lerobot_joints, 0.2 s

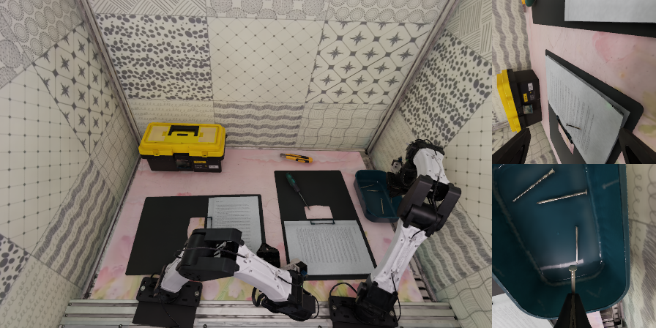R joints -24 128 116 -77 1 -14, 402 -482 110, 1 -2 -100, -18 -98 2, 2. L joints -95 116 72 -70 -55 -31, 111 8 84, 82 15 -55, -53 -14 -84, 88. Camera -208 67 902, 66 4 -75, 8 -100 3
{"right_j1.pos": -23.6, "right_j2.pos": 127.6, "right_j3.pos": 116.3, "right_j4.pos": -77.2, "right_j5.pos": 0.9, "right_j6.pos": -13.5, "right_grip.pos": 2, "left_j1.pos": -95.4, "left_j2.pos": 115.9, "left_j3.pos": 72.4, "left_j4.pos": -70.1, "left_j5.pos": -55.3, "left_j6.pos": -31.1, "left_grip.pos": 95}

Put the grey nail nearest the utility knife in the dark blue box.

{"right_j1.pos": -23.3, "right_j2.pos": 128.4, "right_j3.pos": 110.2, "right_j4.pos": -69.4, "right_j5.pos": -0.3, "right_j6.pos": -14.3, "right_grip.pos": 0, "left_j1.pos": -95.4, "left_j2.pos": 115.9, "left_j3.pos": 72.4, "left_j4.pos": -70.1, "left_j5.pos": -55.3, "left_j6.pos": -31.1, "left_grip.pos": 95}
